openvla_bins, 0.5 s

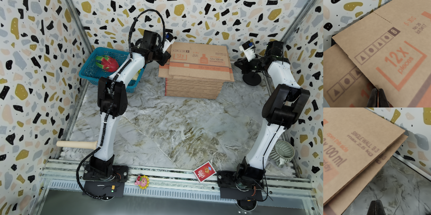R 405 -237 941, -51 -24 82, 79 -51 34, 0. L 37 -276 940, 62 -15 77, 64 66 -39, 0. Camera 859, 1 -52 -86

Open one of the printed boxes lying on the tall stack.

128 128 129 128 128 128 0 128 128 128 129 128 128 0
